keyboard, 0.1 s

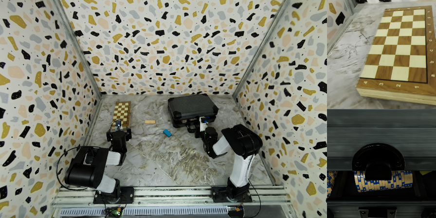R 255 818 552, -18 31 93, 98 0 19, 26. L -273 777 485, -33 32 89, 94 15 30, 98. Camera 877, 1 76 65, 100 -2 0

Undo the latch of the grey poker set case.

R> f2 z20
